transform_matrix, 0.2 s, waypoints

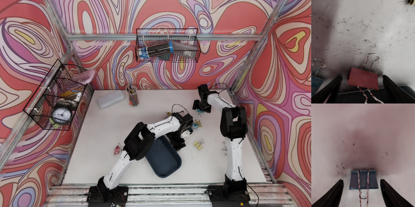R 524 -264 25, 32 -9 -94, -28 -96 0, 71. L 265 -54 16, -7 -1 -100, -89 -44 7, 78. Camera -124 63 884, 64 0 -77, -1 -100 0
right matrix: 0.904 -0.283 0.320 0.524 -0.267 -0.959 -0.094 -0.264 0.334 0.000 -0.943 0.025; gripper: 0.071
left matrix: 0.442 -0.894 -0.071 0.265 -0.897 -0.443 -0.014 -0.054 -0.019 0.070 -0.997 0.016; gripper: 0.078

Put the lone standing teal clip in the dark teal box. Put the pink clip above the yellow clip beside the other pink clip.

right matrix: 0.906 -0.283 0.315 0.525 -0.268 -0.959 -0.092 -0.267 0.328 -0.001 -0.945 0.018; gripper: 0.072
left matrix: 0.442 -0.894 -0.064 0.266 -0.897 -0.442 -0.029 -0.056 -0.003 0.070 -0.998 0.017
